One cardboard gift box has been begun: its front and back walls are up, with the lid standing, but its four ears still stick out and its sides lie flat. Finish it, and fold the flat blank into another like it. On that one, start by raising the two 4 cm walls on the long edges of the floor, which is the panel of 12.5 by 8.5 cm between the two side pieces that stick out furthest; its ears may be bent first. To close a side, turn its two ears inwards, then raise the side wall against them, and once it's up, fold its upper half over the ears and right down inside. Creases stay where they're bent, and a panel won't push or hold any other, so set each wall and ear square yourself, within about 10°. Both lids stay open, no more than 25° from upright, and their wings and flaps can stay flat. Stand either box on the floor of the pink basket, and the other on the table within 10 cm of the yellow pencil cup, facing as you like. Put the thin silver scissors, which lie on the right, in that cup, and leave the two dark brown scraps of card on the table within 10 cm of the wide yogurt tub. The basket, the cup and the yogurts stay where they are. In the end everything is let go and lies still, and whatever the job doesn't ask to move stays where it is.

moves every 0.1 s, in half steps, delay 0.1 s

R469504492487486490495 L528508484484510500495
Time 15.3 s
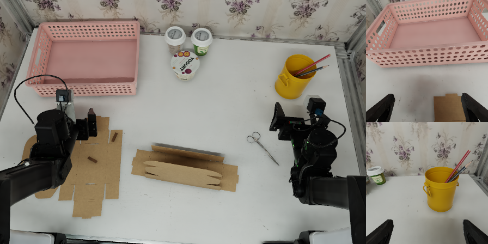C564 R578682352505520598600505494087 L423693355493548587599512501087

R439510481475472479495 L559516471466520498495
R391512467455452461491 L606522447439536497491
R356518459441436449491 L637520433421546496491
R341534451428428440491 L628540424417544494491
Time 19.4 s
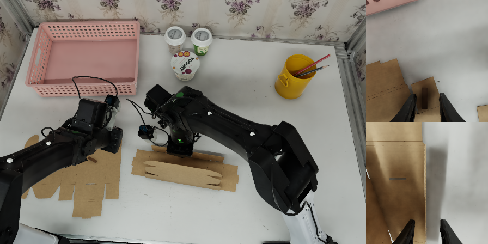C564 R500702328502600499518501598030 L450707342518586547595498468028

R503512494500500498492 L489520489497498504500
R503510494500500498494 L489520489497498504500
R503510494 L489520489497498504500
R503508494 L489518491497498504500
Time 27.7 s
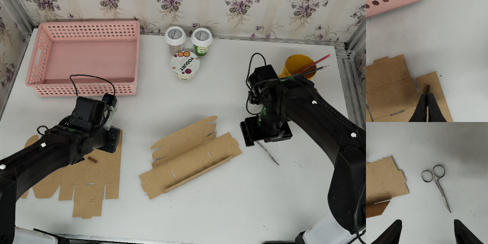C564 R555696331502600495597499525065 L448704341515587546595500469000

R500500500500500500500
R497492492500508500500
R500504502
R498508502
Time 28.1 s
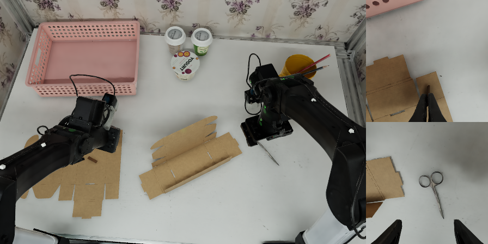C564 R556696332504600497595497530065 L448704341515587546595500469000

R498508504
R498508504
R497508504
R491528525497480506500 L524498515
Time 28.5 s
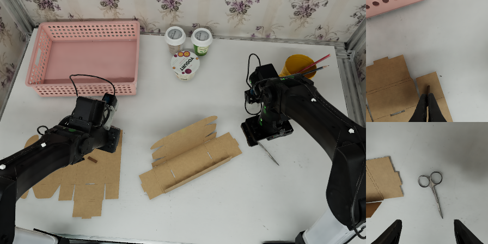C564 R556696332504600497595497531065 L449704341515587546595500469000

R488546548497462508500 L548494532500502500500
R485558560499450510500 L584494558498504500500
R484556564503442512500 L601504570496502500500
R486548550505456511500 L608514573492500503500
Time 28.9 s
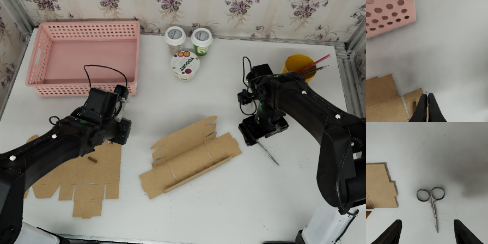C564 R555705338504600493587500549065 L462700350520585548593499464000

R488542538507472509500 L607518572491500505500
R492538519505486507500 L603522572491498505500
R497536506503492506500 L601524570491498507500
R498530496501496506500 L597530565491498507500
